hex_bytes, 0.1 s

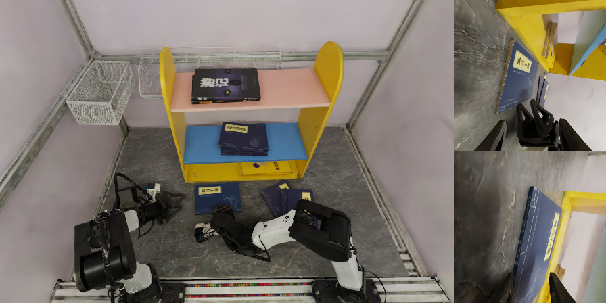R -33 846 408, -36 52 78, -23 -86 46, 38. L -175 792 417, 77 36 52, 30 -93 21, 55. Camera 872, 0 77 64, 100 0 0

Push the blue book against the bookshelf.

80080080080080080094A80080080080080080064B
